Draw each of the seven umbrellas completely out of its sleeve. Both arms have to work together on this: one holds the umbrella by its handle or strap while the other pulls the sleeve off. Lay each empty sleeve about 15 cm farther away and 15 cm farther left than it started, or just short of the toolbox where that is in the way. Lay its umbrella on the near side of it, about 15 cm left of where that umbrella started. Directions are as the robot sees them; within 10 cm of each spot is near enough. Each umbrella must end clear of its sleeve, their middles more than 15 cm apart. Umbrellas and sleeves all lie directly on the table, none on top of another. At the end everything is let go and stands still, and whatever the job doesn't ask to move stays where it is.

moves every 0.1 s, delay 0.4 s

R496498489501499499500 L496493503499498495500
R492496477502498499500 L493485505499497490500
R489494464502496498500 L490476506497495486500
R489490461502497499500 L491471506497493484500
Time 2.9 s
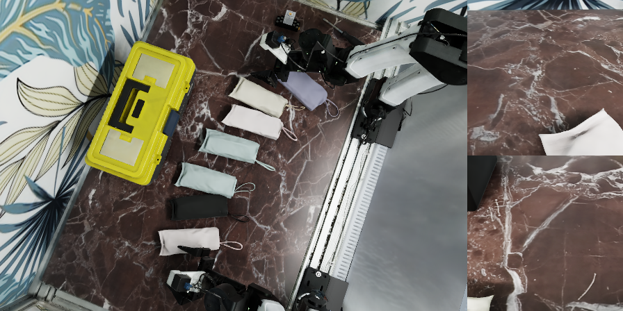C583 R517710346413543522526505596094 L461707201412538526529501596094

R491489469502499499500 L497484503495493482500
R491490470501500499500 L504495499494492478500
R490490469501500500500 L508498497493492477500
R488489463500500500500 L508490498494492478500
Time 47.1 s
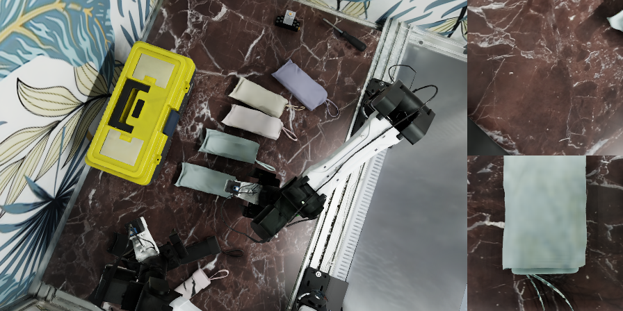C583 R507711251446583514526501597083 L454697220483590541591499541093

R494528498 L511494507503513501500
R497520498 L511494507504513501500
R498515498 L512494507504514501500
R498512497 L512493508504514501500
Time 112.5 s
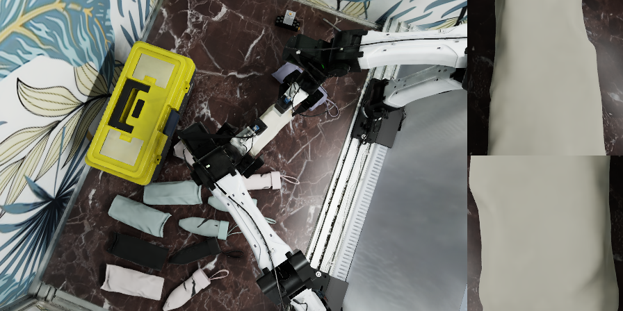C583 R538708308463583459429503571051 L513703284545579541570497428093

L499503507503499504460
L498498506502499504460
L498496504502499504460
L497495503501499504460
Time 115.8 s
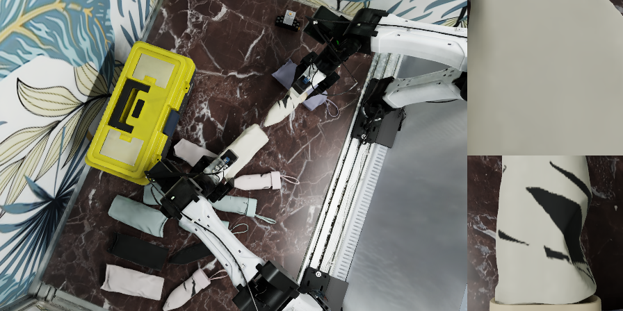C583 R549707321462584461430501571051 L495710267543580542571499430066

hold
hold
hold
hold
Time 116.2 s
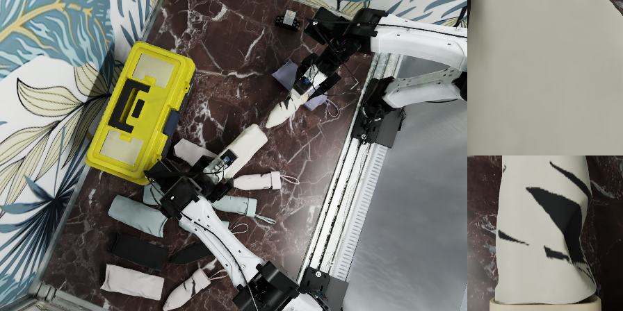C583 R550707320462583460429502571051 L495710267543580542571499430066

R499500492500504500490 L493496498501495500490
R499500484500508500490 L486493494501491500490
R495500473500514500490 L477491493501485500490
R491499469502519501490 L472489492501480500490
R483500471503524501490 L473487495502477501490
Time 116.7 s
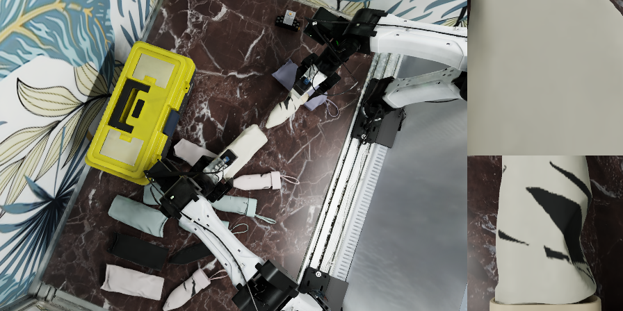C583 R550707320463583459430503571051 L495710267543580542571498430066

R477502475503529501490 L476482499503475502490
R469504480503534502490 L480478503503474503490
R462504482503538505490 L482477505504473504490
R458505482504539507490 L485480506504473505490
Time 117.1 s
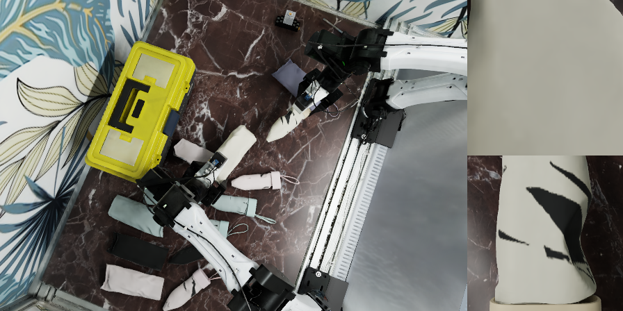C583 R552709305462583460433506574051 L488712263538580546581495442066

R455505482504540509490 L488482505504474505490
R458500491503535511490 L489483506504479505490
R459499490502534513490 L491483508505479505490
R458499486502533515490 L493483508505479505490
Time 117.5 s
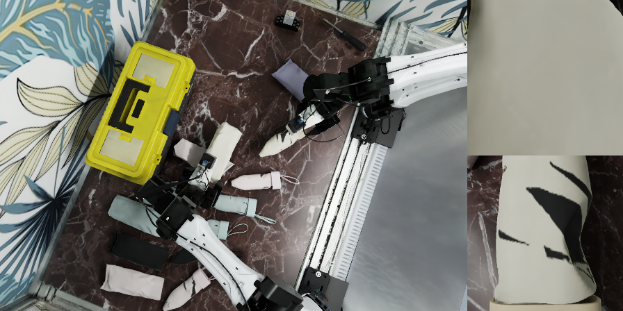C583 R550713294462587468447508584051 L485710262528581552592494460066

R460498484502529515490 L496484507505481505490
R461500480501527516490 L499481509505479506490
R461500479500528516490 L500481509505476507490
R466501486500523515490 L502482508505473506490
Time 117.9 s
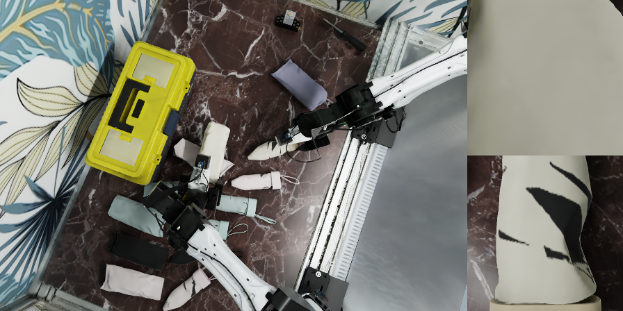C583 R546721286460590484471504595051 L484710260515582555598493484066

R472499495500517513490 L500481509506471507490
R479496504500512512521 L498482512506469507490
R482495507501510510521 L498482513506468507490
R484495508502508509519 L499482516506468507490
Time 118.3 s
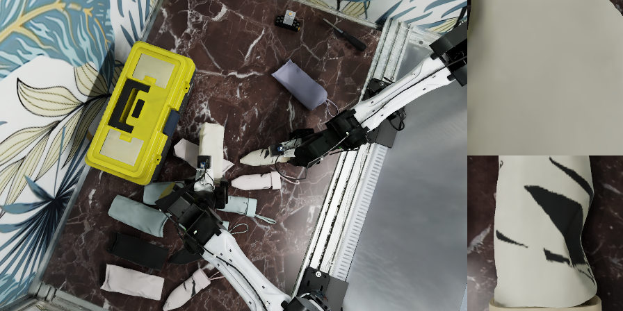C583 R541726277454588493487502599051 L487711260504583555600494503066

R487495509503507508500 L500482517507467507490
R488483509504507508500 L501482521507466507490
R489471510504507507500 L502483525507465507490
R498460511504507508500 L502483530507467507490
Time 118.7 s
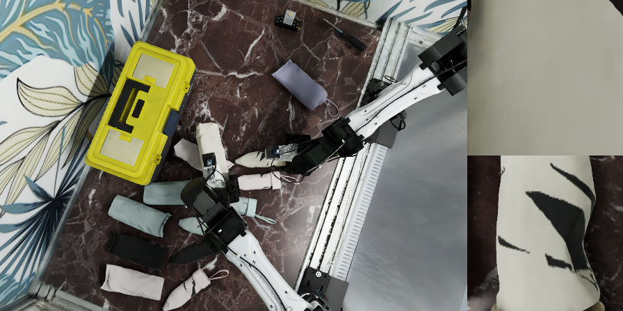C583 R538727275451587492492504600070 L491711262488585552596497528066

R506450510503507509500 L501485533507469507490
R513452511504507509500 L497487534507472506490
R521461520505509506513 L497493533506473505490
R526469528506511505513 L498498531505474504490
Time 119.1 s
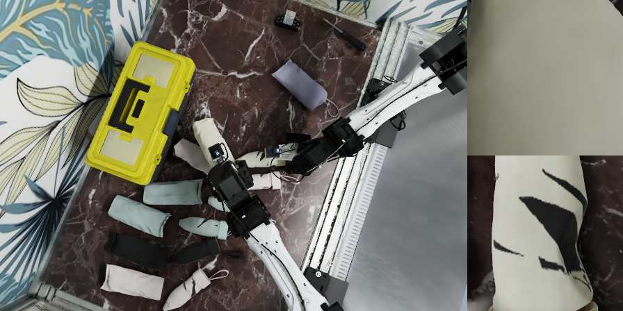C583 R538723276450586494494504600070 L497711268473585545586500551066

R529471534506513505507 L500500532505475504490
R522479530506511504500 L498498524504480504490
R522485533507513502500 L494506522504479504490
R522489535508515501500 L489514522504478504490
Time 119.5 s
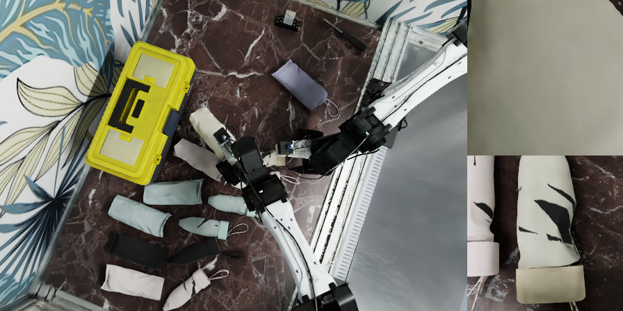C583 R545711277445583493496506600083 L499711280461583540573502568066

R524486536507515502500 L487522526504477505490
R525481539506518502500 L487526520503477504490
R525480542506521502500 L488524512503478504490
R523480543506524501500 L489513506504483505490
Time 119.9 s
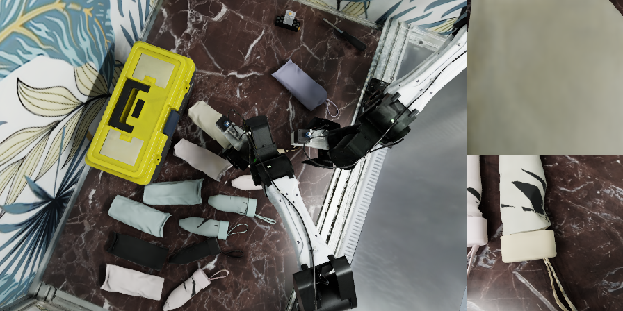C583 R553705282445583497503506600083 L499715288454583533561502580066

R521480543505525501500 L490504503504488506490
R518482542505526500500 L493496503505492506521
R516484541505525500500 L495495504504495505521
R513487540505524500500 L495495504504496505519
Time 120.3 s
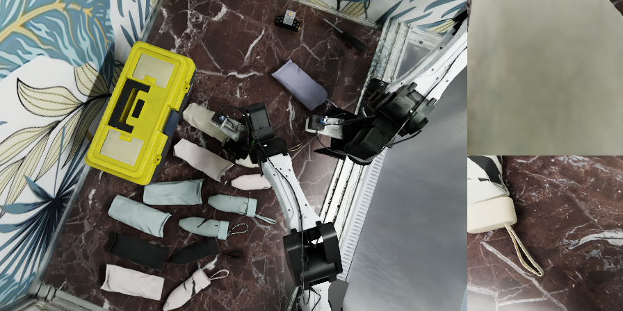C583 R562702290448585505517505598083 L497727293450584522546504589066

R511490539504524501500 L496496504503497504500
R509494539503523502500 L496484504503497504500
R507498536503520502500 L496471504503497505500
R505501531503516502500 L498462504503499504500
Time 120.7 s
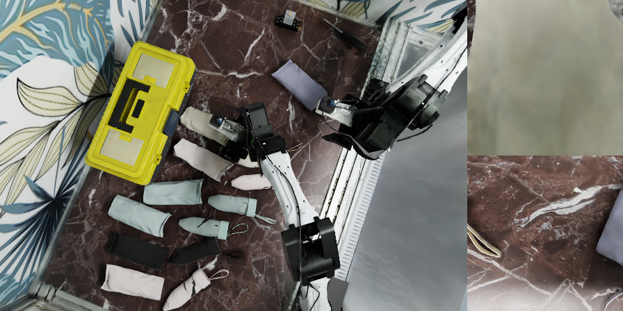C583 R568700298456588516538502593083 L496727292448583521542503591086

R504504527505512501500 L500458502503501504500
R503504522505508500500 L501458500503502504500
R502503519505506501500 L501455501504502504500
R501501516505505502500 L501455503505502504500
